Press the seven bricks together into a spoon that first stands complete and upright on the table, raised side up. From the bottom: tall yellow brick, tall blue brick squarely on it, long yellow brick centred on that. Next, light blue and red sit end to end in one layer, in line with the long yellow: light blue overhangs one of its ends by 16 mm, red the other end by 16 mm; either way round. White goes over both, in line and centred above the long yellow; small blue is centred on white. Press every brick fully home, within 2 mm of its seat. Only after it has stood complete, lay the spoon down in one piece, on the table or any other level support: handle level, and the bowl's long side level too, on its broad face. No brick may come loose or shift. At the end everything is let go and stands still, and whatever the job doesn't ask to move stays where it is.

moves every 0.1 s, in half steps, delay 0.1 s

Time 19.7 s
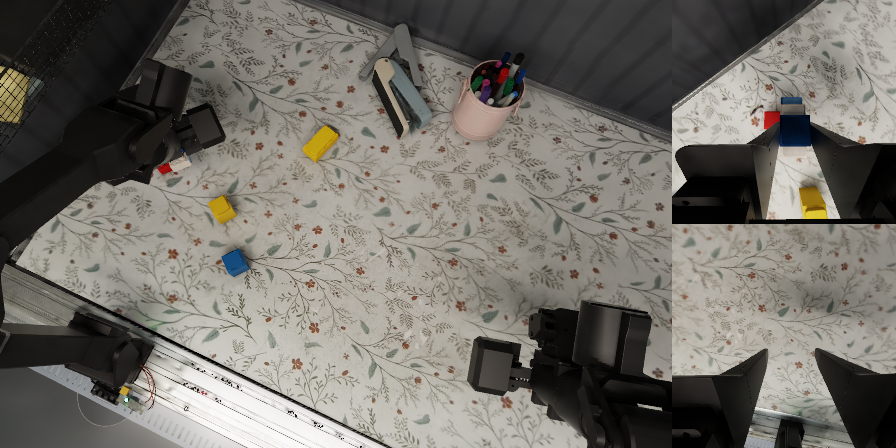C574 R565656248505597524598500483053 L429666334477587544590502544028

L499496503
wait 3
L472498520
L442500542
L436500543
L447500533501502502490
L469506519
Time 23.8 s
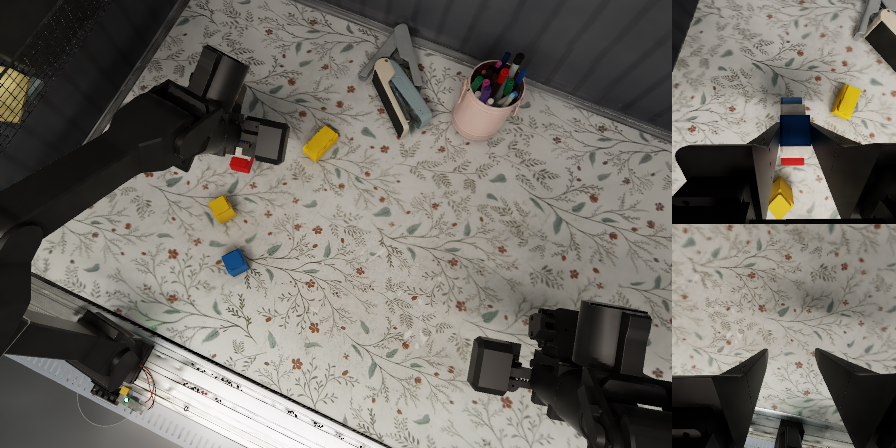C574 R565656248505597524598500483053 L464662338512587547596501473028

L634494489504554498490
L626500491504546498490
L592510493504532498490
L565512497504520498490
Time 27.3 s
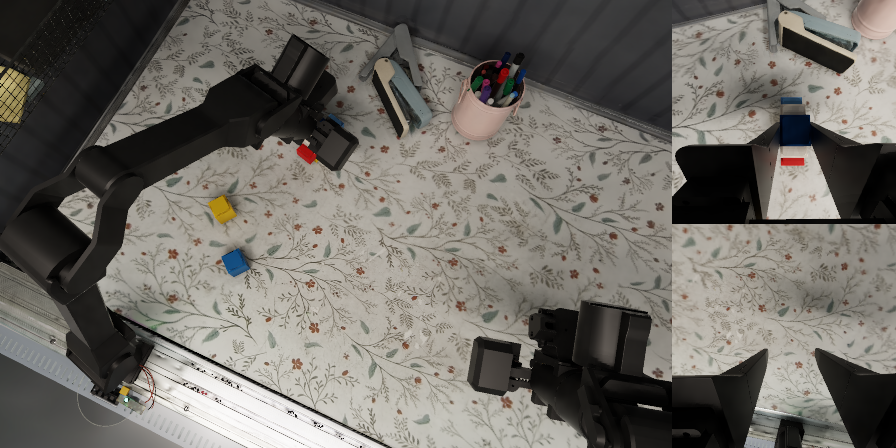C574 R565656248505597524598500483053 L493669344532586539577500436028

L492476486
L482448471
L462446436500506500490
L445460409501512502490
L436478393499516503490
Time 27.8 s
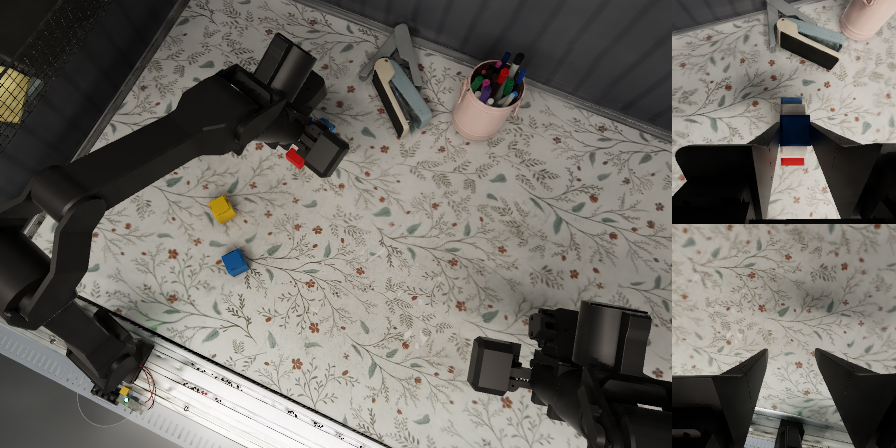C574 R565656248505597524598500483053 L487660336532587538576500435028

L436480393500518500490
L436484393500518500490
L438486392501518502490
L438488392501520502490
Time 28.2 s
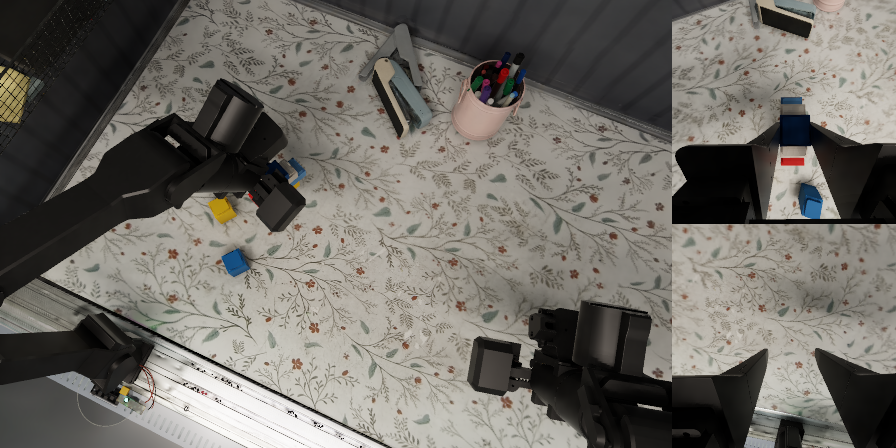C574 R565656248505597524598500483053 L476656317536587535569500427028

L435490391500520500490
L435494391500520500490
L435496391500518500490
L441500399500518500490
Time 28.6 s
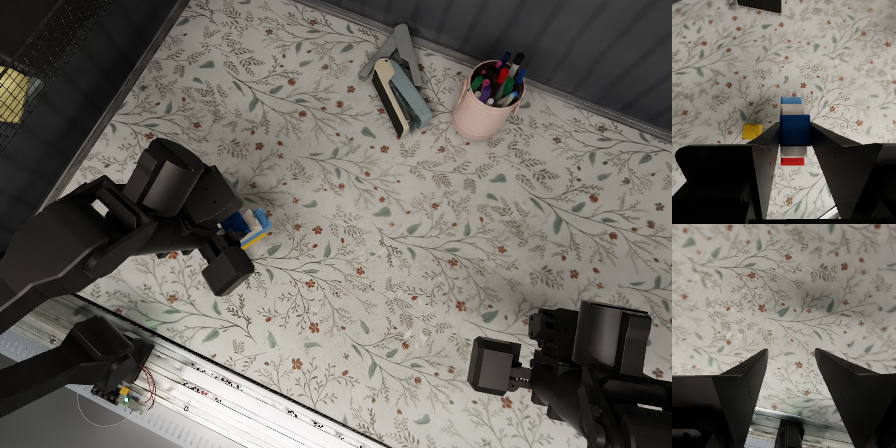C574 R565656248505597524598500483053 L463653295540587529558501419028

L444502407500516500490
L458510433500512500490
L472516453500508500490
L488512479
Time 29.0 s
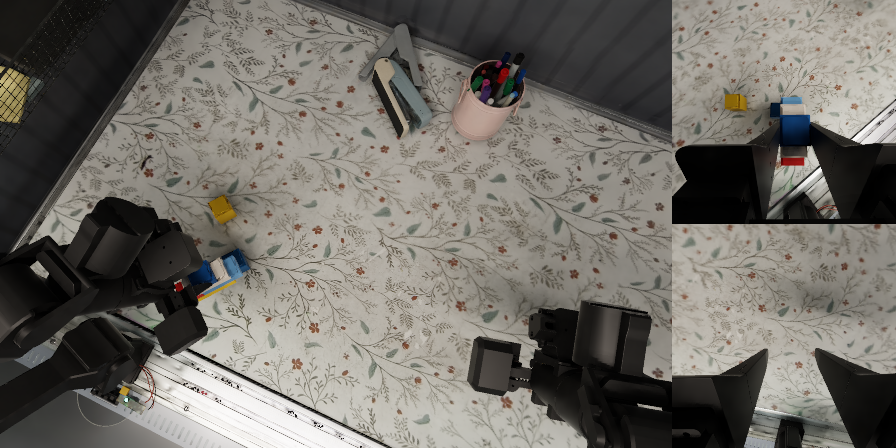C574 R565656248505597524598500483053 L452654276543587524549500413027

L497504493
hold
hold
hold
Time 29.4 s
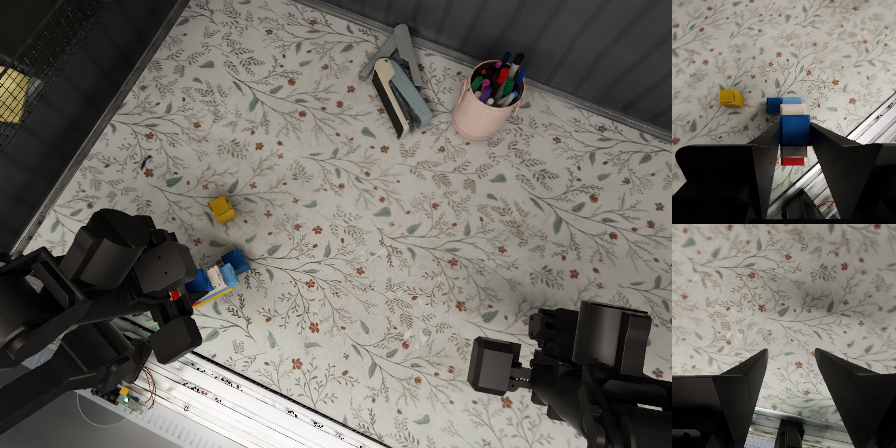C574 R565656248505597524598500483053 L451655274543587524547500412027

hold
L510500517
L519502531
L527502545
L530504552
L526504547502502499490
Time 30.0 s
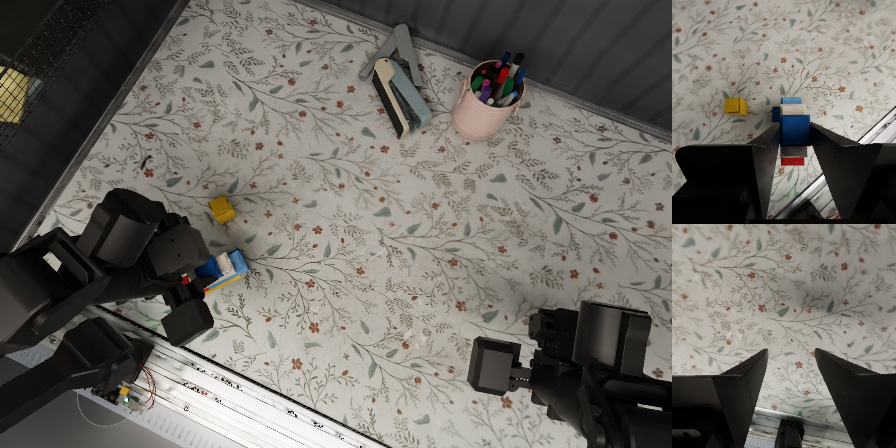C574 R565656248505597524598500483053 L454656279543587524548500412027

L521504537
L511508519
L505512506
L500512500
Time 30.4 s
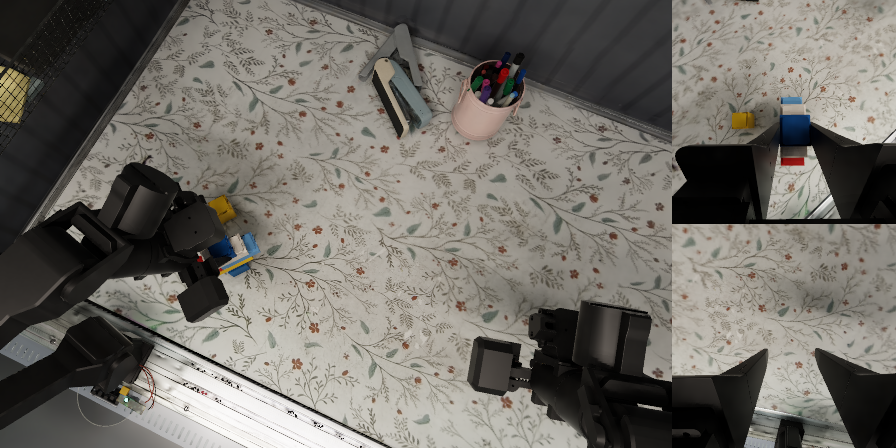C574 R565656248505597524598500483053 L458657287544586524546501411027

L498510501
L500508500
L505508496
L502508499
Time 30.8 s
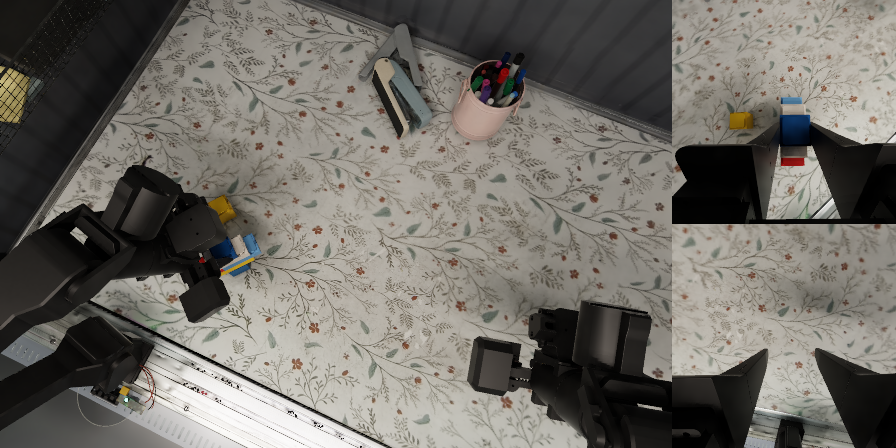C574 R565656248505597524598500483053 L458659287544586524546501411027

L497508503
L496508502
L499508498
L499506498
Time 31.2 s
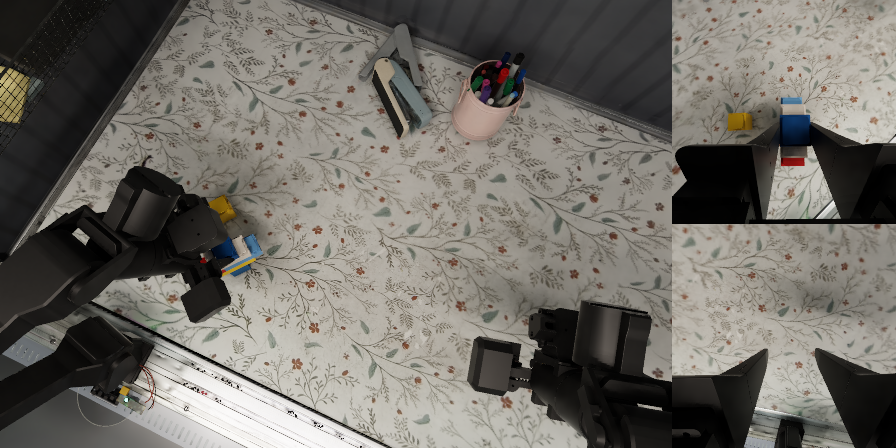C574 R565656248505597524598500483053 L459659287545586524546501411027

L499500498
hold
hold
hold
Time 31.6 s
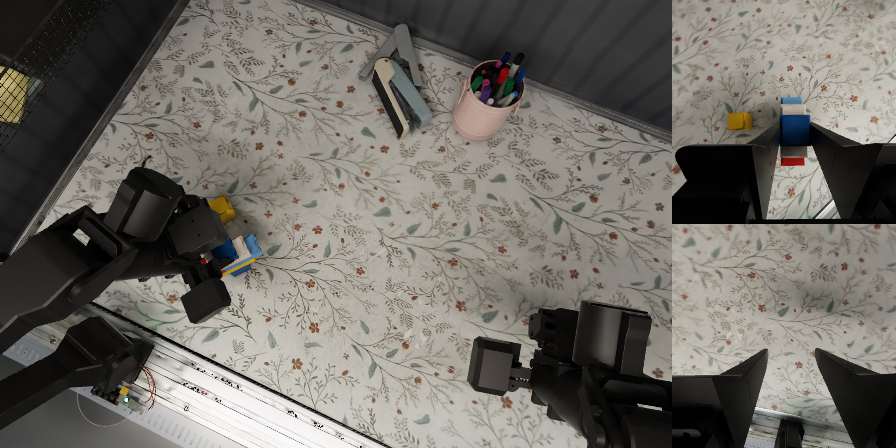C574 R565656248505597524598500483053 L459659287545586524546501411027

hold
L489464509
L479428516501498502490
L451418538503496501490
L430432554501494502490
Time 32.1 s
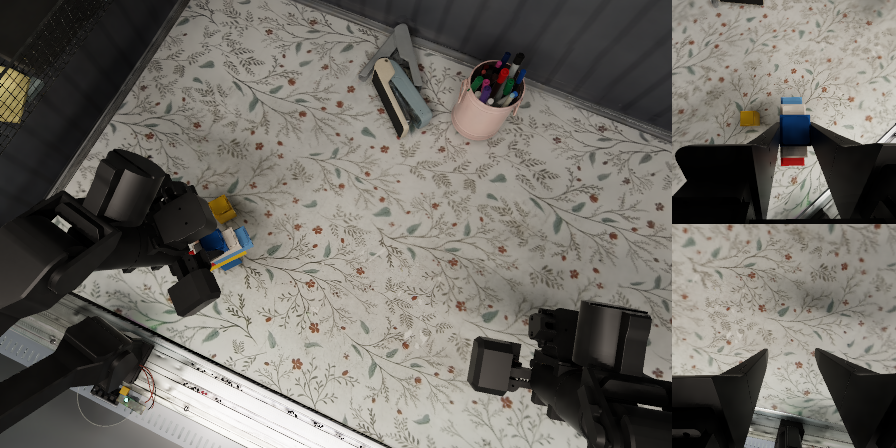C574 R565656248505597524598500483053 L455651290543587524548501412027

L437468549501494502490
L456496533500494500490
L481506517
L494502505
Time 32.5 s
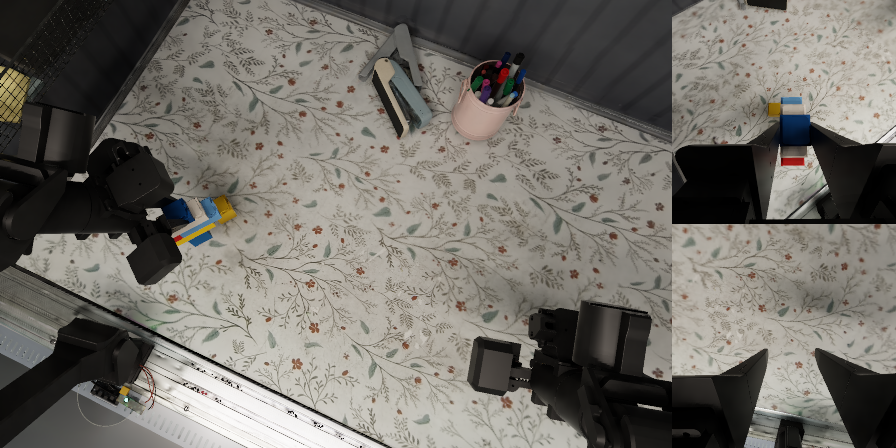C574 R565656248505597524598500483053 L444645298542587526552500414027

hold
hold
hold
L510498517
L515500533
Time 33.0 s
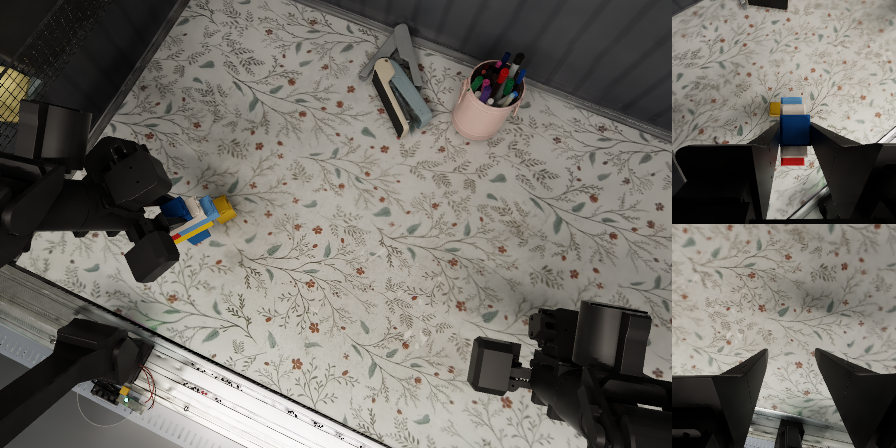C574 R565656248505597524598500483053 L444645298542587525551500414027

L523502546
L526504552
L525504546
L519506537502498499490
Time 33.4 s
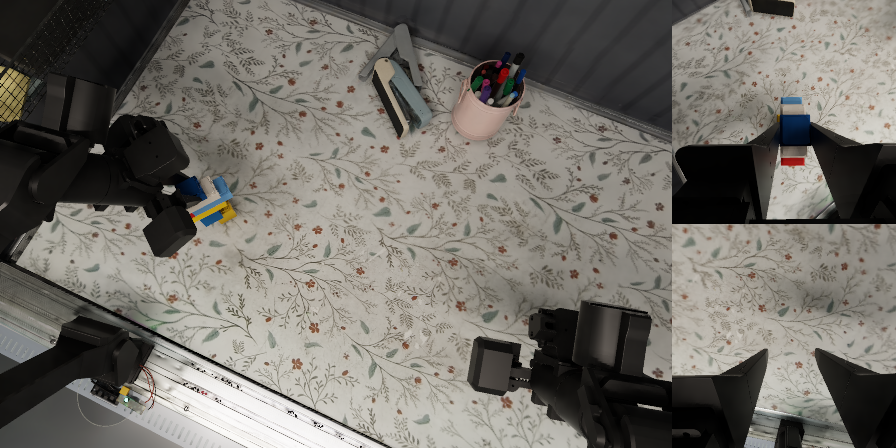C574 R565656248505597524598500483053 L449646307543587526551500414027

L509510520
L502510508
L496512502
L498510501
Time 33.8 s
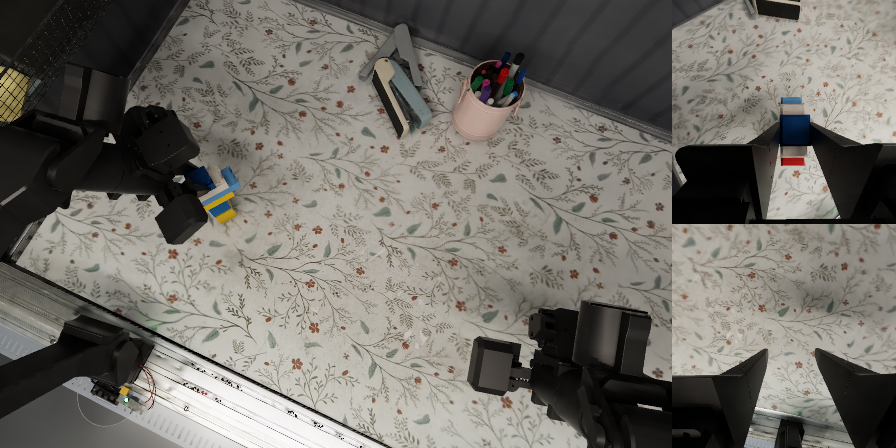C574 R565656248505597524598500483053 L450648311543586527553500415027

L502510499
L505508496
L499510498
L496510500
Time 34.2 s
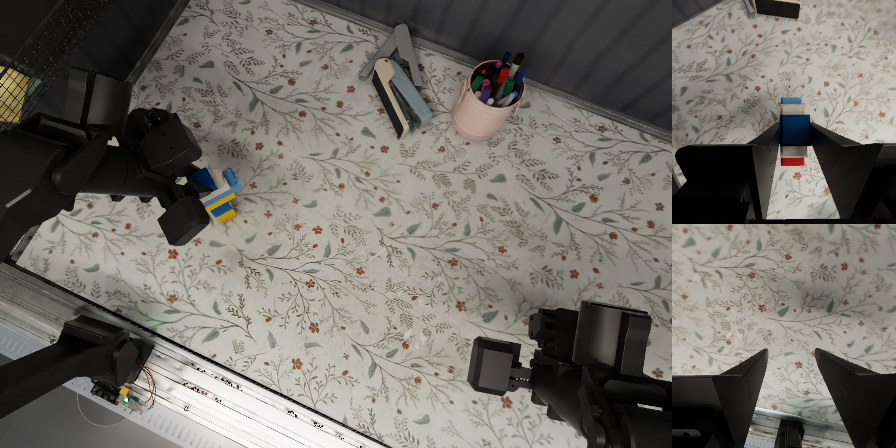C574 R565656248505597524598500483053 L451649311543586527552501415027

L496508502
L499510498
L499506498
L499500498
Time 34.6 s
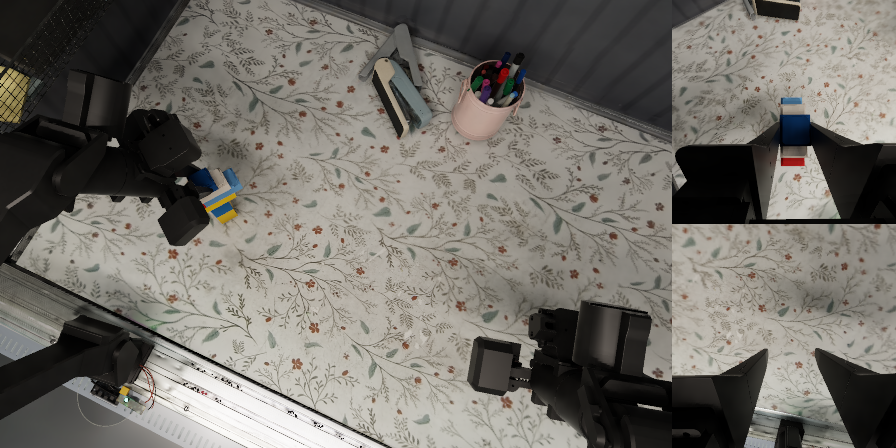C574 R565656248505597524598500483053 L451650311544586527552501415027

hold
hold
hold
hold
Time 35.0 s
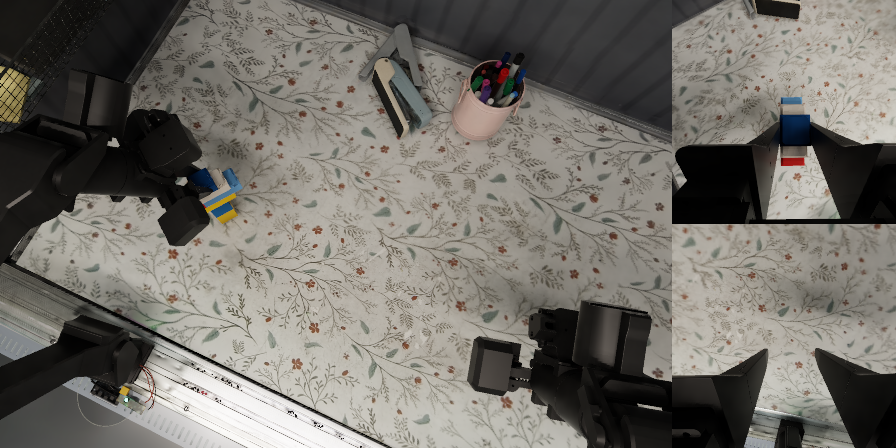C574 R565656248505597524598500483053 L451650311543586527552501415027

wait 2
R465506516505484498500 L498502501498500501527
R430508534512468497500 L498500501500500500527
R396514547521456497500 L472482482500490500525
R384516555527454496500 L447460465503480501505
R377518558532456498500 L431460450501448502500
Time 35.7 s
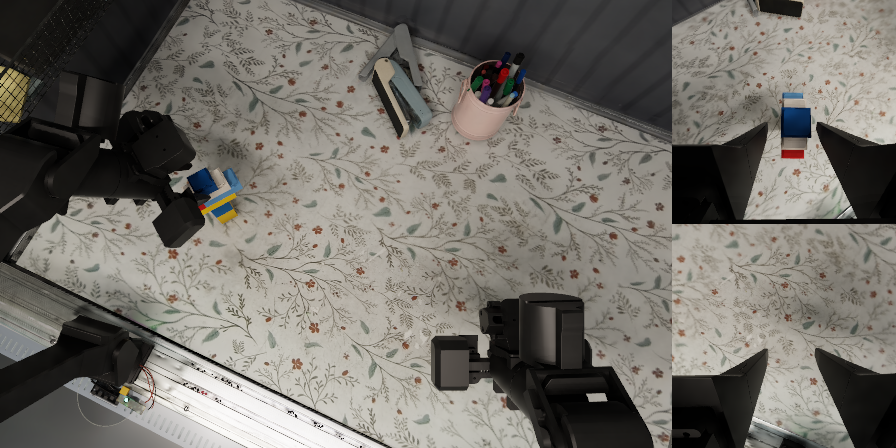C574 R553657254501595531600499501053 L449649310542586528554501416056

R377516558536460501500 L429468445496424502500
R379514558537466505500 L432480448501416497500
R378514556539470509500 L434486447504420494500
R378514556541476512500 L447500456506440495500
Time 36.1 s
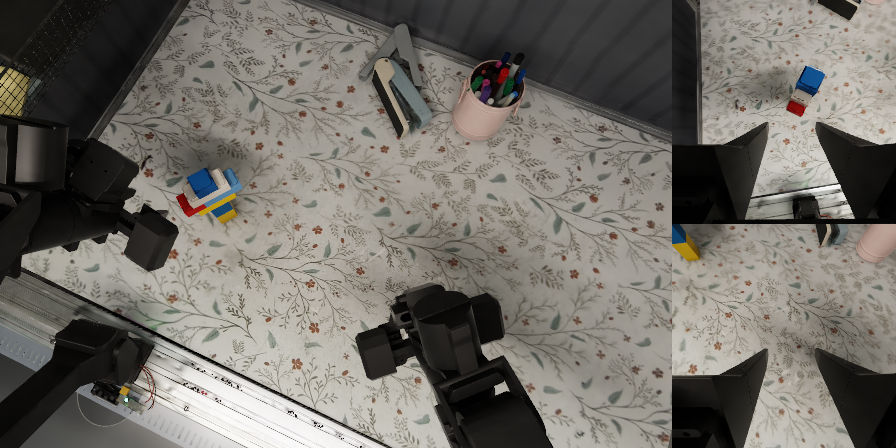C574 R525661267486583555595495532053 L434642298522587545588502453054

R376512557540478515500 L458506466506458495500
R376512557539482517500 L479506483504480498500
R378512556538484520500 L493500494502494499500
R381514557536488521500
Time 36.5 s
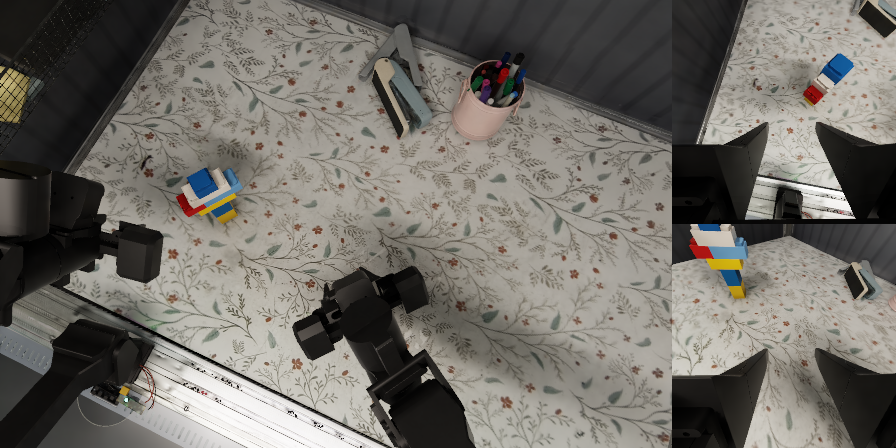C574 R503664277470565570590495543053 L427643292511585551597501477054

R379512558534490522500
R379510558530492522500
R379512558527492521500
R387514556522494519500
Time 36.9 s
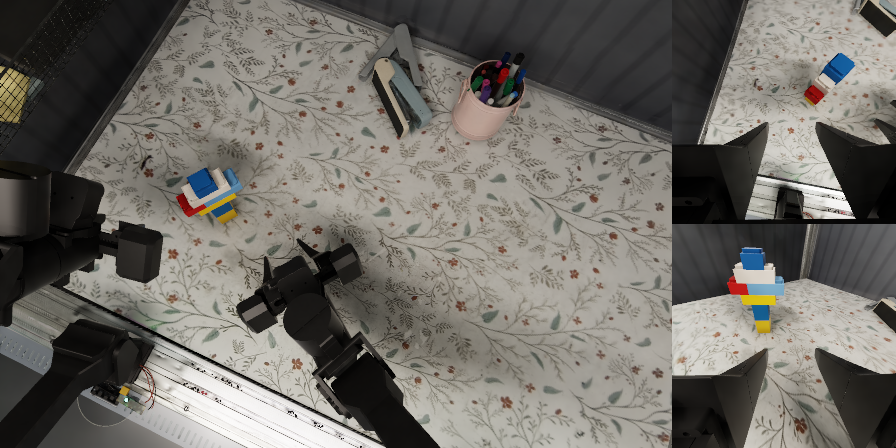C574 R478667288457542580587497549053 L427643292511585551597502476054

R394516553519496518500
R423516544512498512500
R448516535508500507500
R478510519
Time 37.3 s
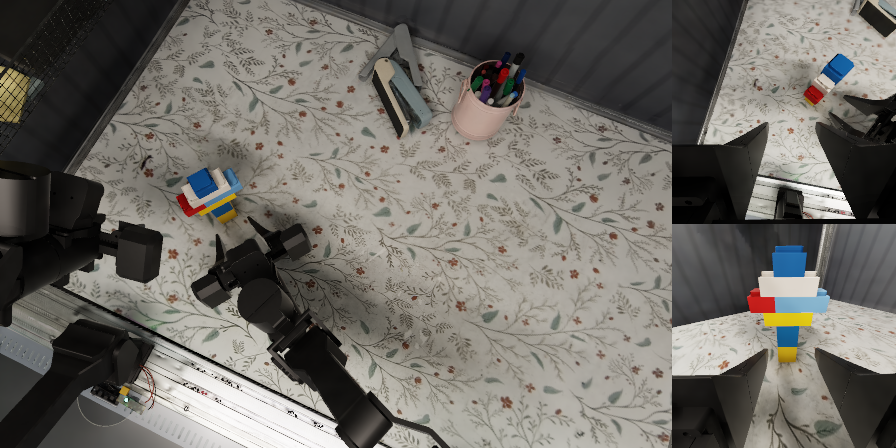C574 R457671299450526582585500552053 L427643292511585552597502476054

R494502505
hold
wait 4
R487506519
R476512539
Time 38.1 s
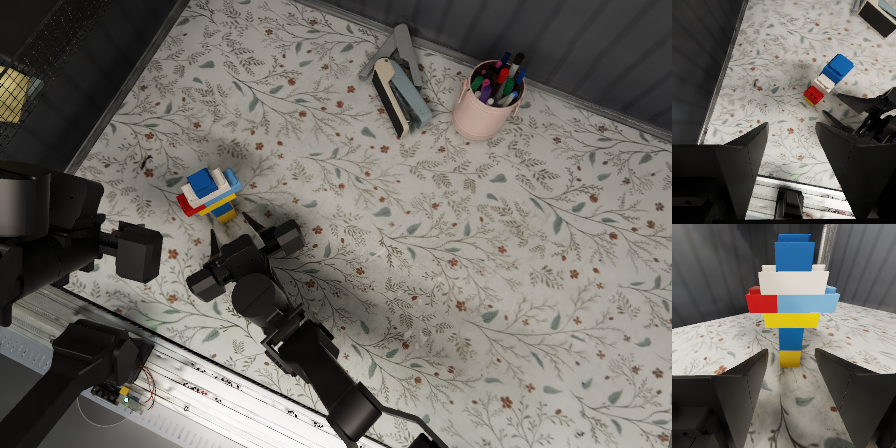C574 R455672301450524583586501552053 L427642292511585552597502476054

R472512544
R477510537
R484506527
R488506521
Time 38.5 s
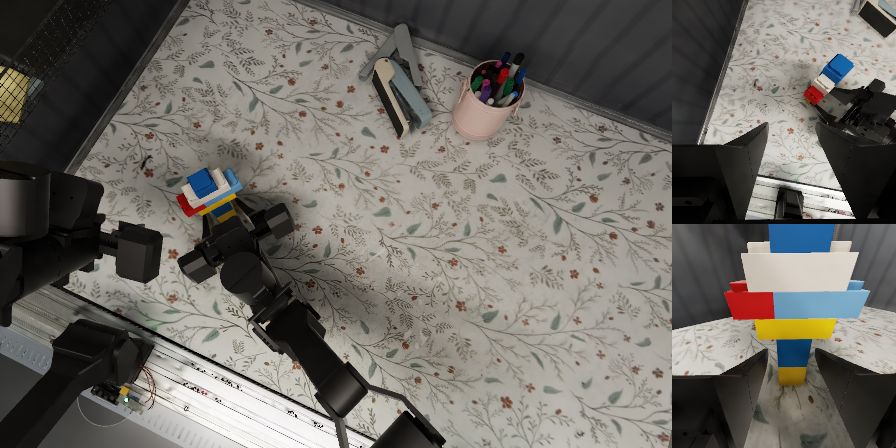C574 R450674309450524583586501551053 L427642292511585552597502476054

R494504511
R498500505
hold
hold
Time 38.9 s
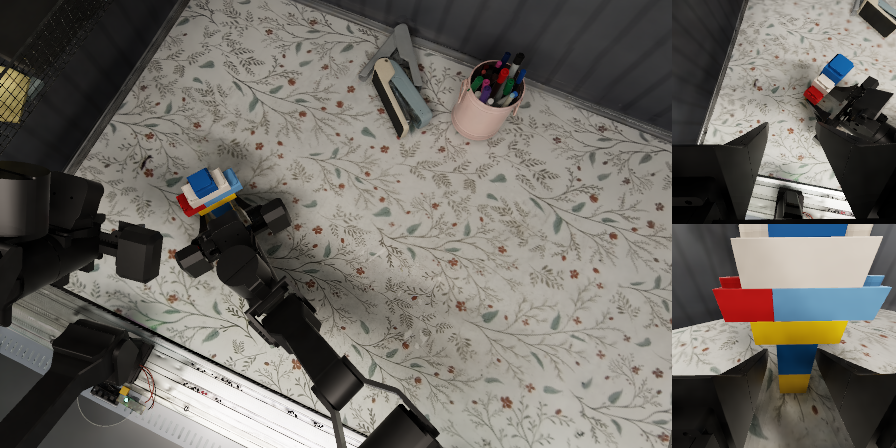C574 R449675311450525583586501551053 L427642292511585552597502476054

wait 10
R500500500500500500460
R499500498500500500460
R500502500500500500461
R500502500500500500473
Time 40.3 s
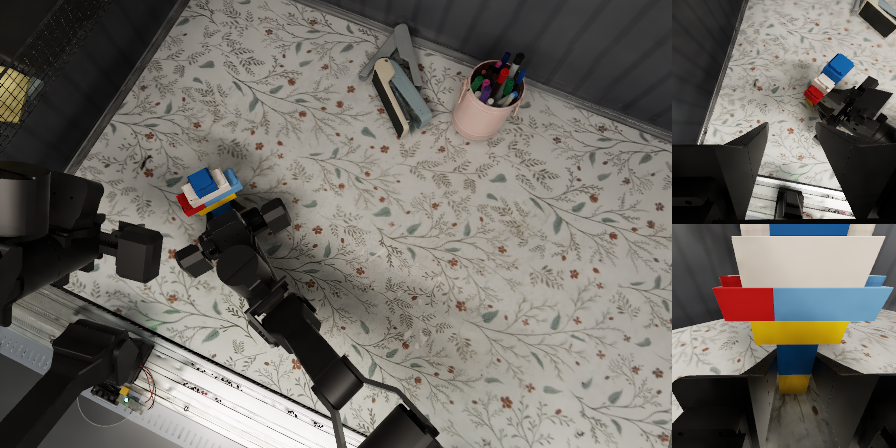C574 R449675311450524583586501551029 L427642292511585552597502476054

R500500500500500500473
R499500498500500500473
R509488491493500494490
R518474481485500491490
R532476459471498485490
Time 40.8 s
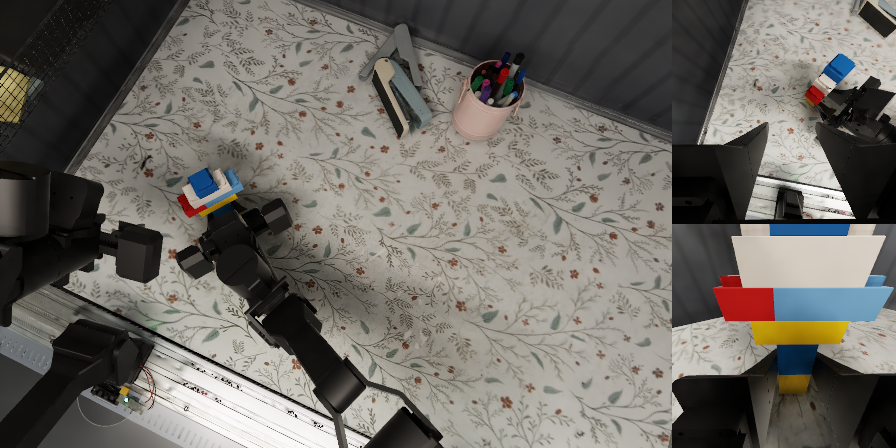C574 R450674309451529582586500551028 L427642292511585552597502476054

R543488445461498478490
R551500437457496473490
R552500436459496473490
R552498436460496474490
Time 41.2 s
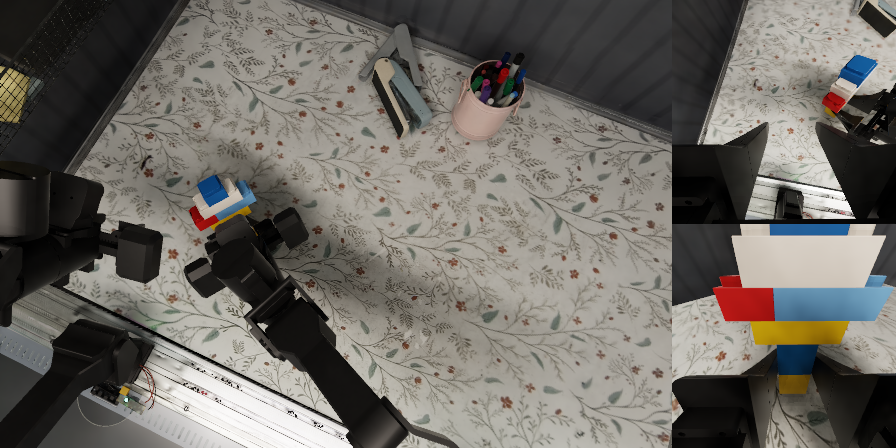C574 R459672299456556571585500553028 L427642292511585552597502476054

R552502436458498475490
R552506436458498475490
R551506437459498473490
R551510437459496473490
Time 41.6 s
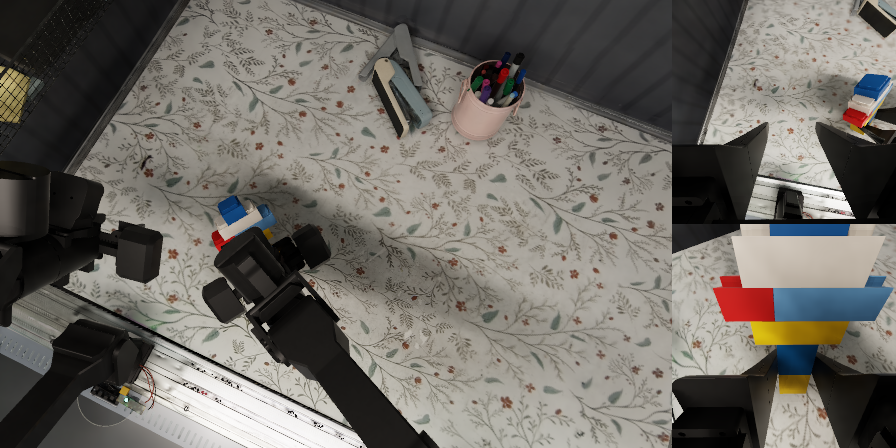C574 R470672286468581550584500554028 L427642292511585552597502476054

R552512436459496473490
R553514438459498473490
R551514437460498474490
R552520436461498472490
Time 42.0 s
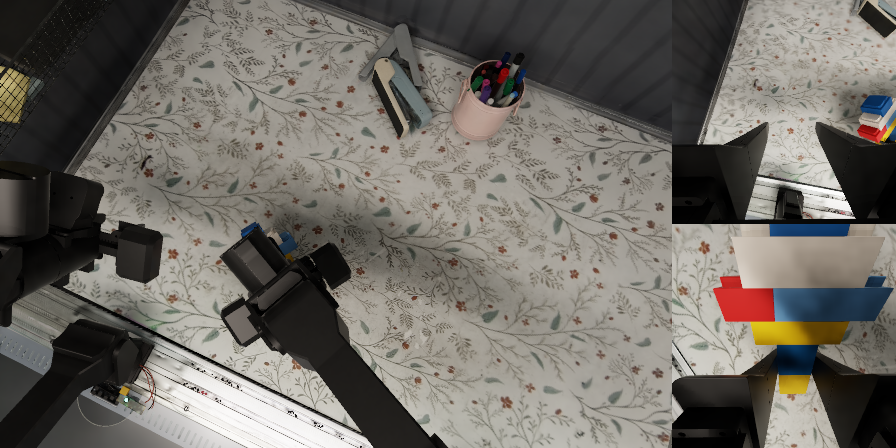C574 R479674275482595527583500555028 L427642292511585552597502476054

R551520437461496472490
R551520437462496474490
R551522437462498474490
R546518446465498476490
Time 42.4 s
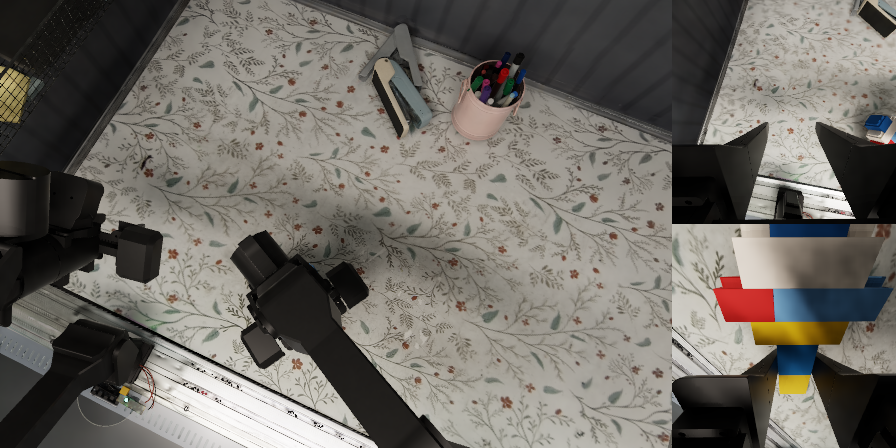C574 R491678261504600497582499557028 L427642292511585552597502476054

R539516451469498479490
R521508473483498488490
R506502493
R497498503
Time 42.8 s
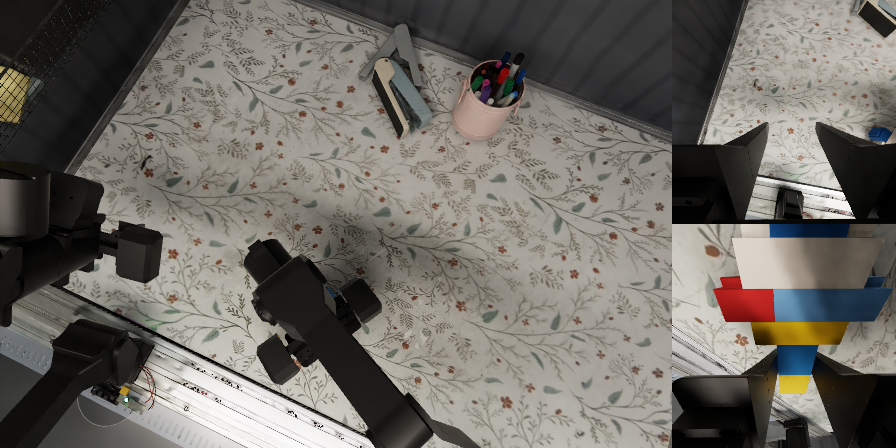C574 R498681253516597480581499558028 L427642292511585552597502476054

hold
hold
hold
R498506501501500502490
R498514501
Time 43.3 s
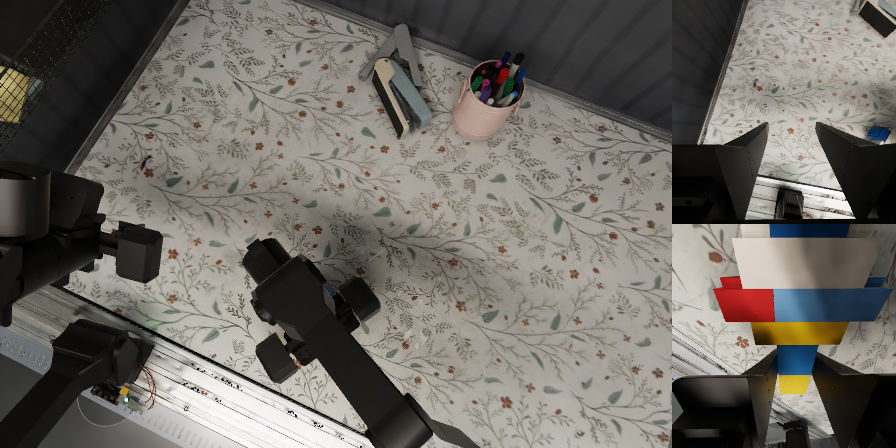C574 R497681253515597480581499558028 L427642292511585552597502476054

R502516499
R500512500
R500506500
hold
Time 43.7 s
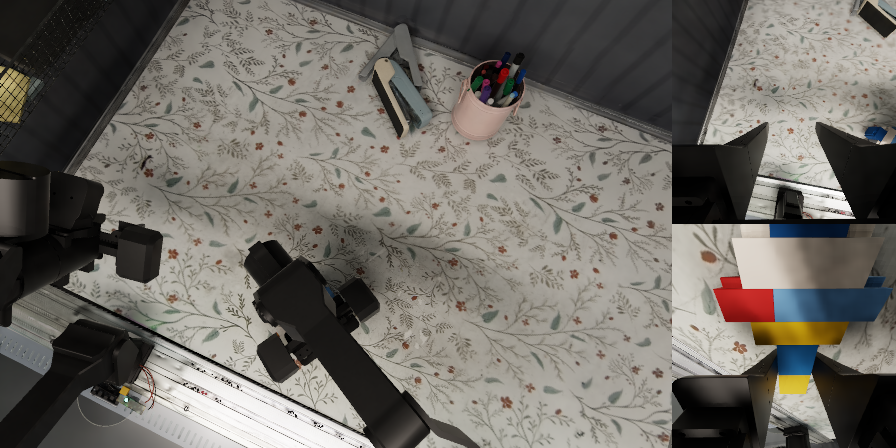C574 R497683254515597481581499558028 L427642292511585552597502476054

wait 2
R501500497500500500529
R500500500501500502529
R503500501500500500527
R500500500500500500507
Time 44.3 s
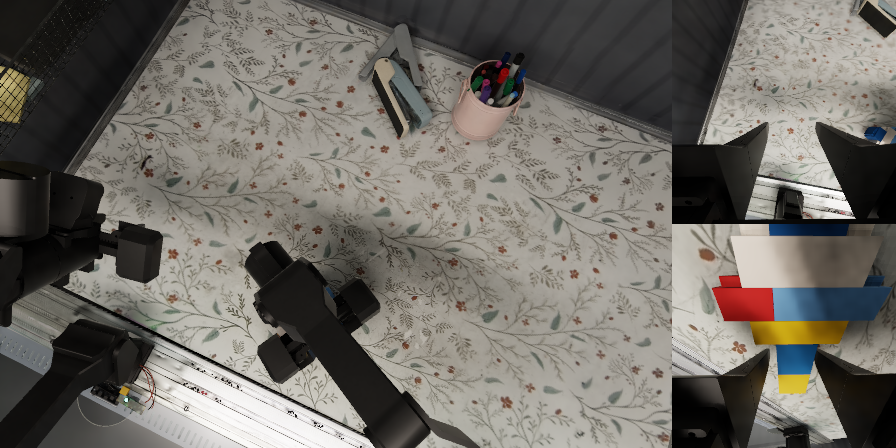C574 R497683253515597481581499559049 L427642292511585552597502476054

hold
hold
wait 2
R500468500511500510500
R499436498524500518500
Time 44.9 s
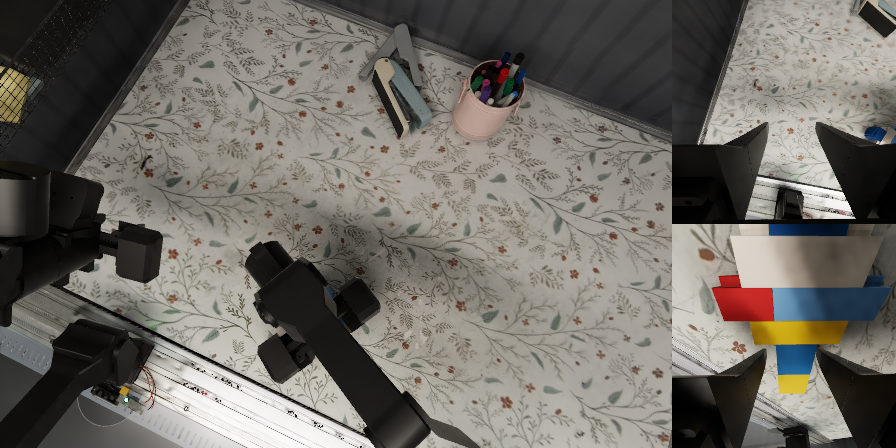C574 R498683253514597482581499559057 L427642292511585552597502476054

R504416494532500523500
R509412487535500524500
R512430483527500521500
R509450487520502515500
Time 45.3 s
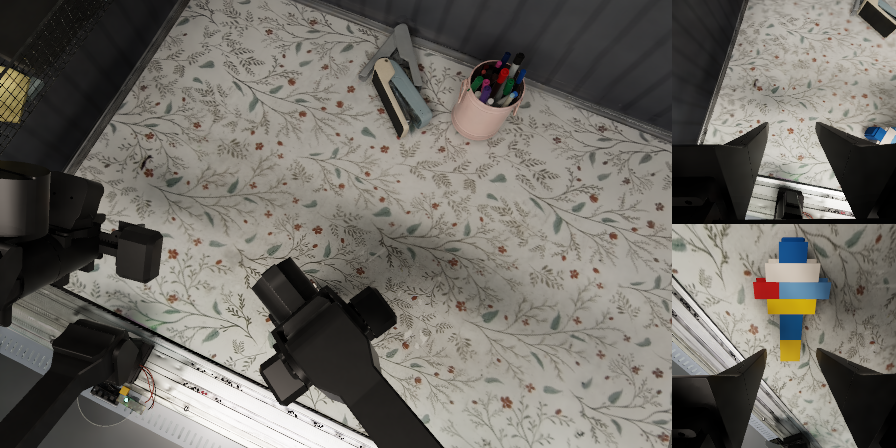C574 R499667251499600502581500559057 L427642292511585552597502476054

R507478490510502507500
R503492497
hold
hold
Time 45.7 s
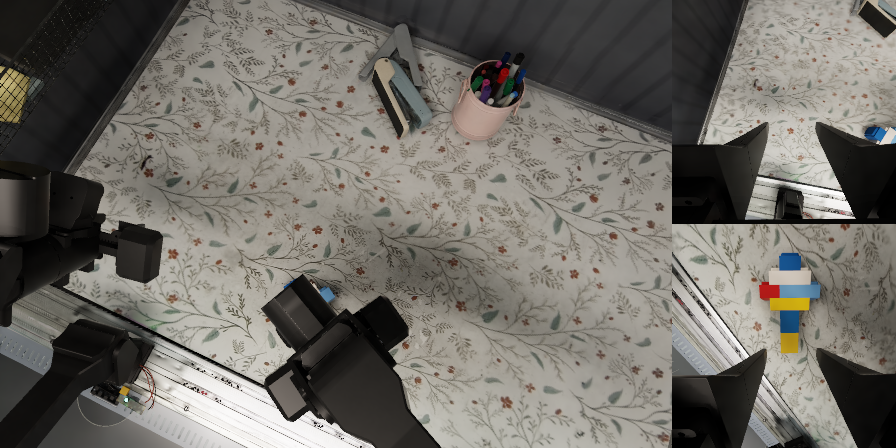C574 R500662250494599508581500558057 L427642292511585552597502476054

hold
hold
hold
hold
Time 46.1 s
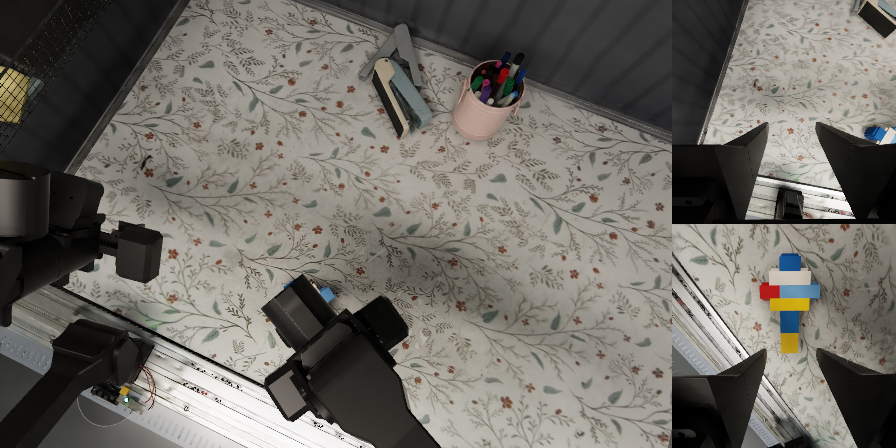C574 R500662250494599508581500558057 L427642292511585552597502476054

hold
hold
hold
hold
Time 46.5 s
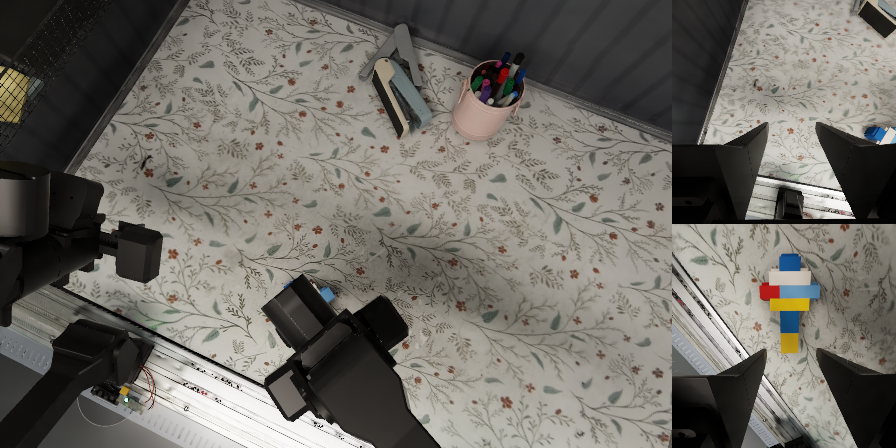C574 R500662250494599509581500558057 L427642292511585552597502476054

hold
hold
hold
hold
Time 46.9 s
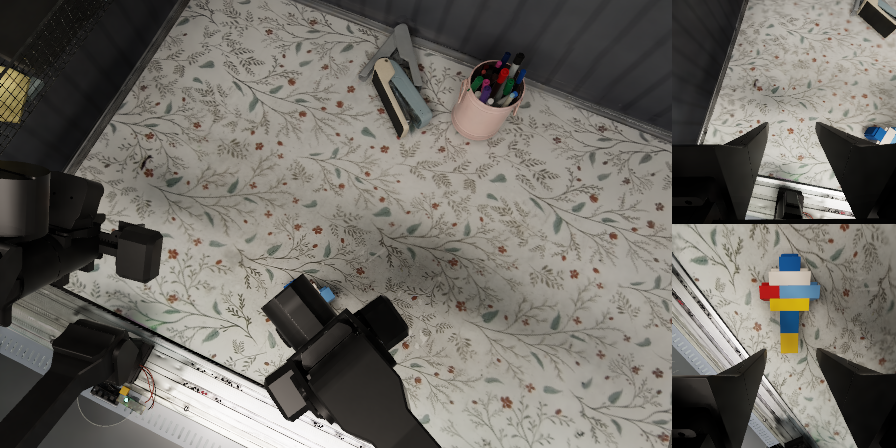C574 R500662250494599509581500558057 L427642292511585552597502476054

done
